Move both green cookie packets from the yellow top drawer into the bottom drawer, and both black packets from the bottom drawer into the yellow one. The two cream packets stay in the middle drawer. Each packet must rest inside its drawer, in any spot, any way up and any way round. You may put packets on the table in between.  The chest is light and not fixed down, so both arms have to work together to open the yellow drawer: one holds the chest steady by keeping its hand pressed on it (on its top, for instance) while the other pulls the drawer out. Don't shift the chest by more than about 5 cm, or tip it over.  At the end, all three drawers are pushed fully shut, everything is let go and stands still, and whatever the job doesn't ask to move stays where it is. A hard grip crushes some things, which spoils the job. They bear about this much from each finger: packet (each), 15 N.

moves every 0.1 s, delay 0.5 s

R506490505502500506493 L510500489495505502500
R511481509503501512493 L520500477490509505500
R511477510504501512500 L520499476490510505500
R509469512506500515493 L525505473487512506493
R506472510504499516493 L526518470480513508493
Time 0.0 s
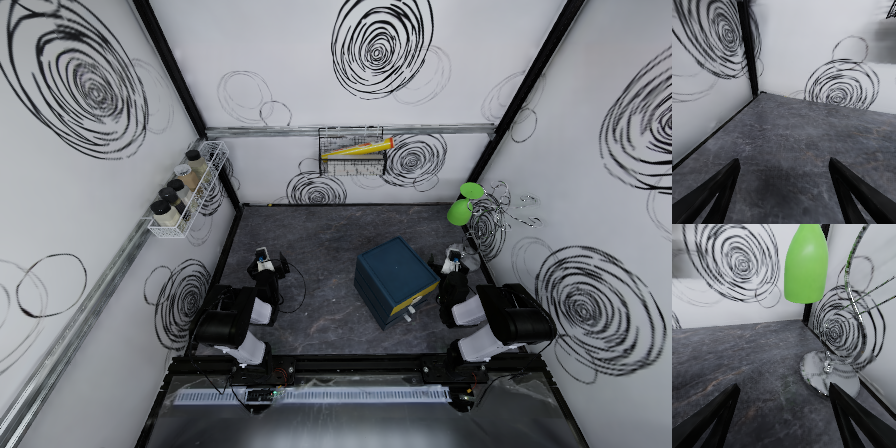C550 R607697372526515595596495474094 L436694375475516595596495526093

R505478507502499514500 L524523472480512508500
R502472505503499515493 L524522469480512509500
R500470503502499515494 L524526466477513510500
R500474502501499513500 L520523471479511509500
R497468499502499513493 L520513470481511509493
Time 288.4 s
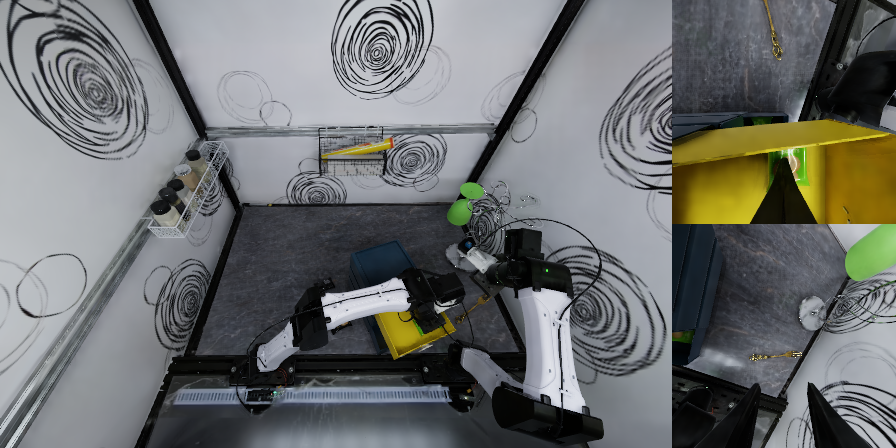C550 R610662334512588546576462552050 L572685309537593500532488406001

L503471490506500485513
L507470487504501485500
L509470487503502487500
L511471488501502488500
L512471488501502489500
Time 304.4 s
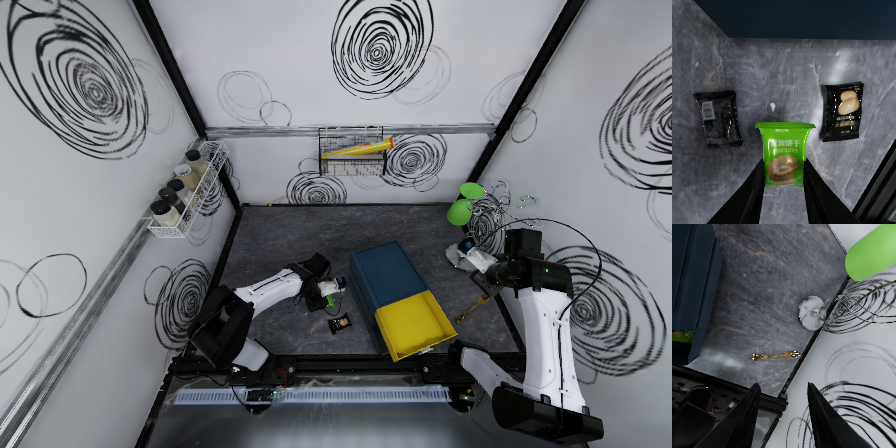C550 R610662334512588546576462552050 L491715335525597506533497406038

L500516499
L500524499
L498532497
L497531495
L497525496
L499519498
L498518497
L496517495498500501514
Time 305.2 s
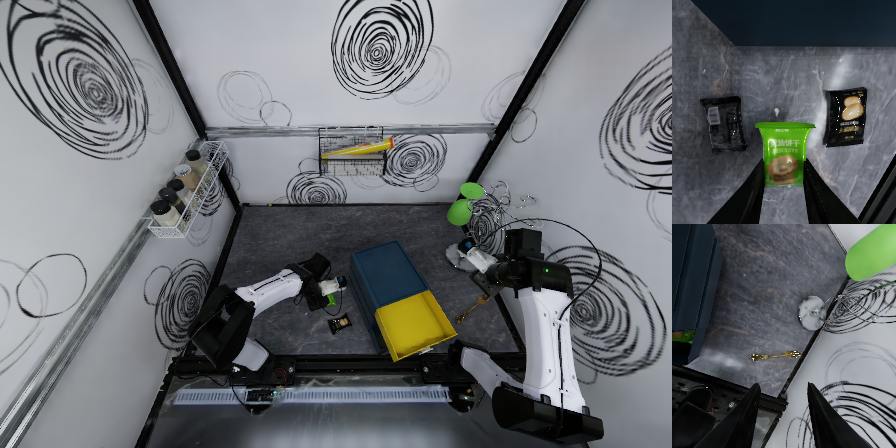C550 R610662334512588546576462552050 L492717336526596508533499406038

L495515493498500501508
L495513493497500501511
L495512493497500501505
L495501493497500502505
L496490493497500502500
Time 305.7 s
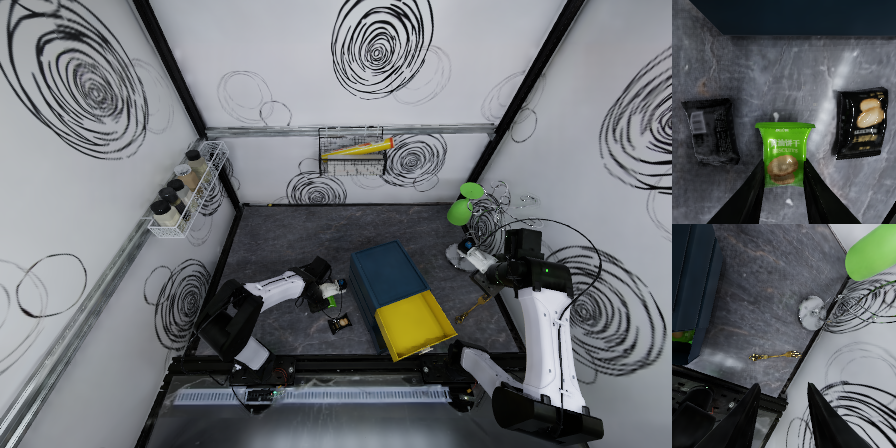C550 R610662334512588546576462552050 L492722337526596508533499406040

L499480490498500500500
L504470490500499497500
L515476481503497492500
L522487472503496489500
L518499472501496490500
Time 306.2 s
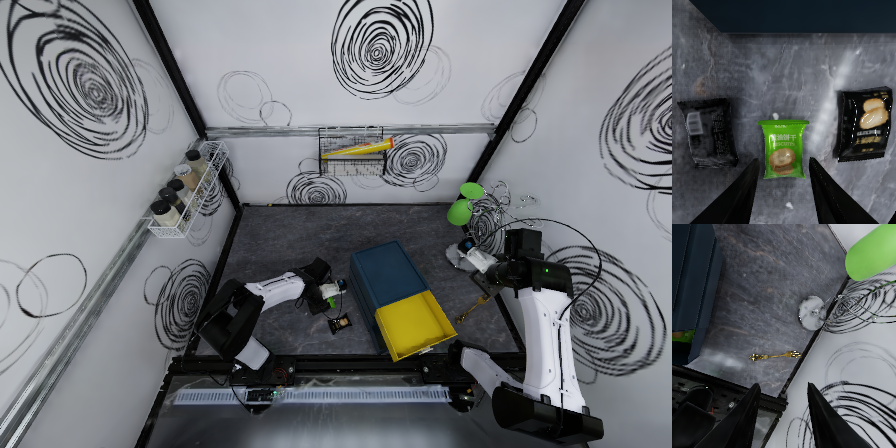C550 R610662334512588546576462552050 L492722336526596508533499406053

L516505476500494490500
L517503484502493490500
L519501486503493489500
L518499488504494490500
L512499496503494492500
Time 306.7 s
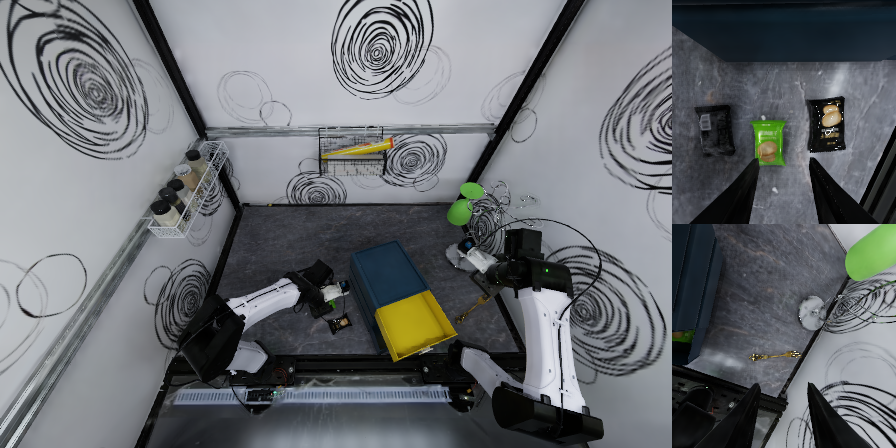C550 R610662334512588546576462552050 L496714330533594512533500406053

L509501499503494494500
L507503499503495495500
L506504497503496496500
L506504497504496496500
L506503498504496496500
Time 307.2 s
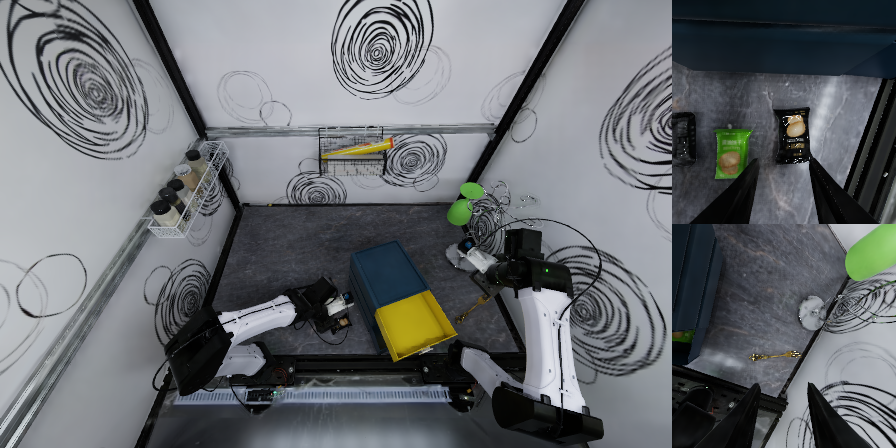C550 R610662334512588546576462552050 L502715321542590514536497407053

L507503498504496496500
L505502501503497496500
L503501503503497497500
L501500504503497498500
L500500504503498499500
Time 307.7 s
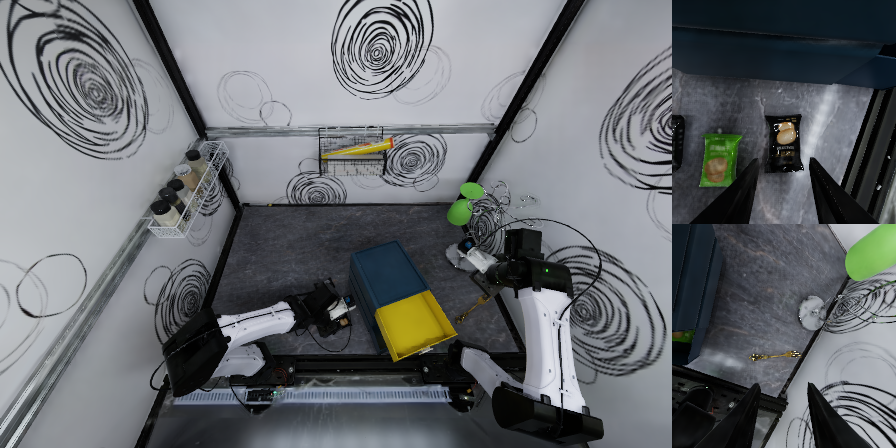C550 R610662334512588546576462552050 L505716319546587517539497408053

L499501503
L499501503
L499501502
hold
hold
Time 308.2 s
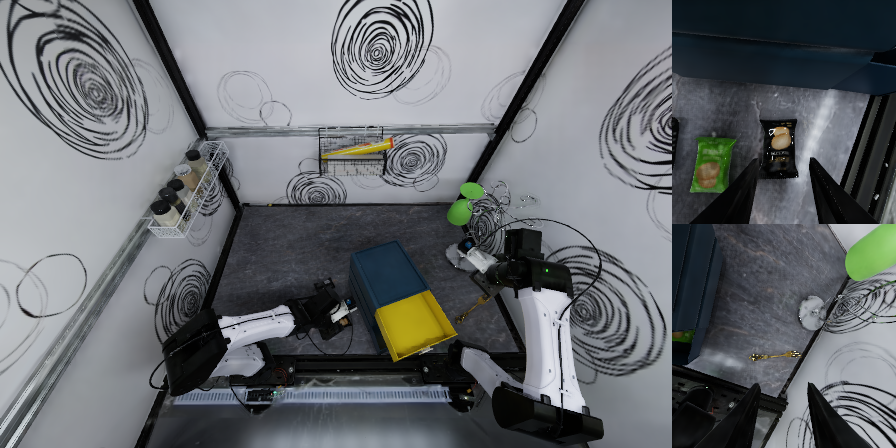C550 R610662334512588546576462552050 L506716318548586519541497409053

hold
hold
hold
hold
L500507500
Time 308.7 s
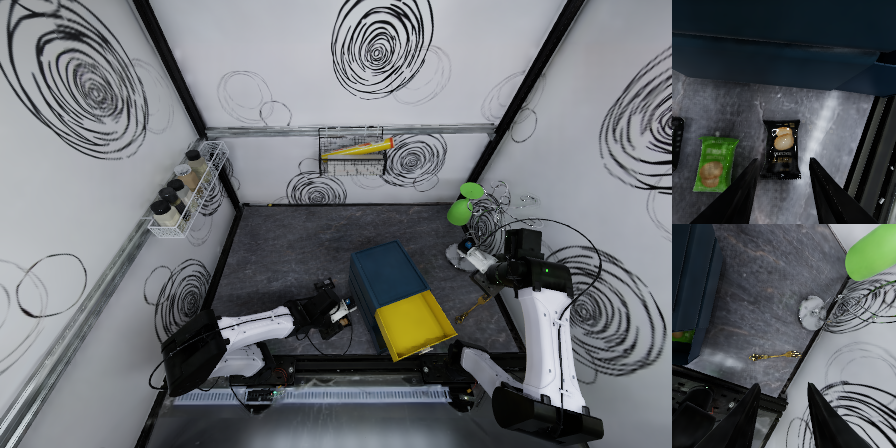C550 R610662334512588546576462552050 L506716319548585521542498409053

L500512500499501500500
L500512500
L500513501
L502512501500502500500
L502512501
L502510500
L502509501
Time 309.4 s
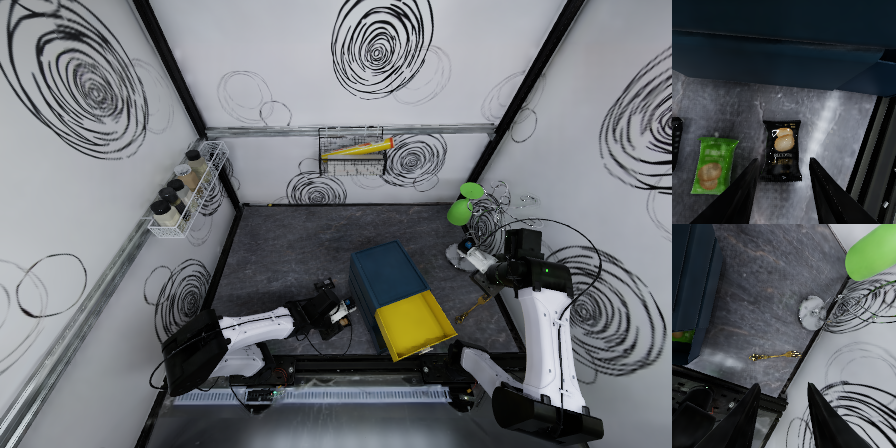C550 R610662334512588546576462552050 L506718319549585521542499409053

L502508501
L501510500
L500511500
L500509500499502500495
L500507500499502500495
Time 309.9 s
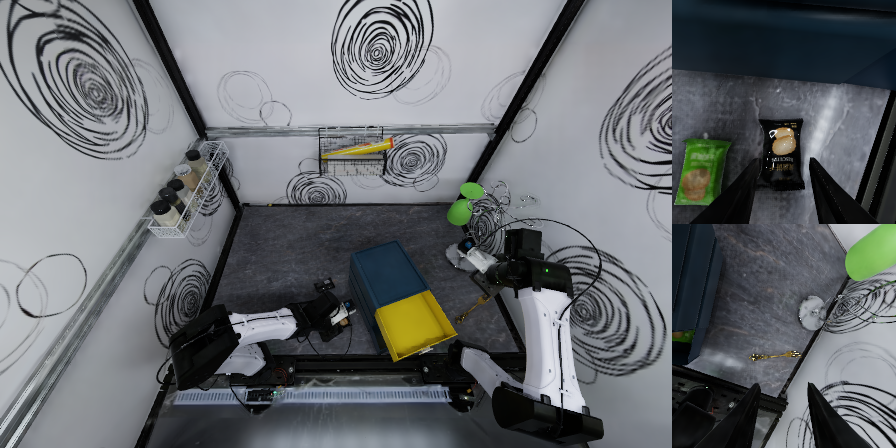C550 R610662334512588546576462552050 L506721319549585521542499409053

L501504500499502500495
L500504500499502500495
L500504500499502501495
L499504499498502501495
L499503499498501501495
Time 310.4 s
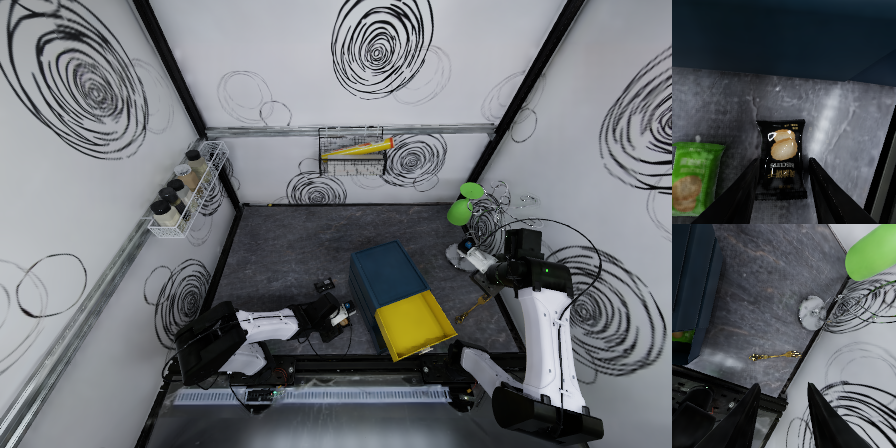C550 R610662334512588546576462552050 L506724319549585521542499409051

L499502499499501500495
L499502499499501501495
L499502499499500501508
hold
hold
